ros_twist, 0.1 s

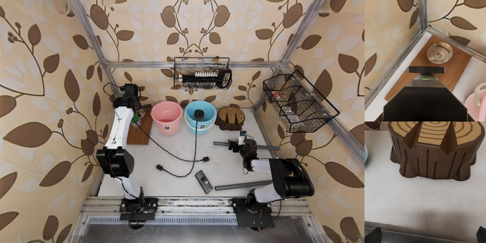R 371 -298 74, 89 2 -46, 3 -100 1, 93. L 460 376 304, 59 40 -70, 54 -84 -2, 62. Camera -126 64 888, 63 1 -77, 0 -100 -1

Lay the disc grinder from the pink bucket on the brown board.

right_twist: {linear: {x: 0.000, y: 0.000, z: 0.000}, angular: {x: 0.00, y: 0.00, z: 0.00}}
right_gripper: {position: 0.093}
left_twist: {linear: {x: 0.118, y: 0.082, z: -0.043}, angular: {x: 0.19, y: -0.42, z: -0.03}}
left_gripper: {position: 0.022}
